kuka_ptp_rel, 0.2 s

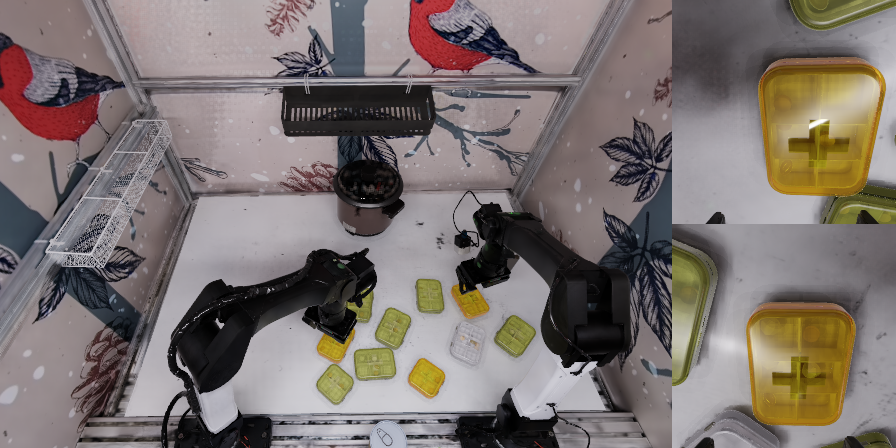R joints 1 102 77 -67 -1 -16, 318 -295 86, -2 2 -100, 30 -95 -3, 59. L joints -48 102 75 -68 -1 -19, 205 81 78, -2 8 -100, -49 -87 -6, 59. Camera -133 59 872, 65 0 -76, 0 -100 -1

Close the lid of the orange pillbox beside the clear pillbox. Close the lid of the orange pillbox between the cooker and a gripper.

R: PTP_REL {A1 -0.02, A2 -0.03, A3 0.04, A4 -0.11, A5 -0.11, A6 -0.31}
R: GRIP(59.7)
L: PTP_REL {A1 -0.02, A2 -0.26, A3 -0.40, A4 0.31, A5 -0.06, A6 -0.08}
L: GRIP(59.7)
